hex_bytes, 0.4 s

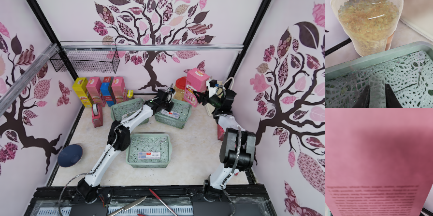R 215 590 624, -65 0 76, 76 -1 65, 60. L 63 770 674, 51 61 61, 77 -1 -64, 22. Camera 891, 0 77 64, 100 0 0

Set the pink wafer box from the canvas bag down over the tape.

800800800800800800C6B7E18018188087EC80AFFF
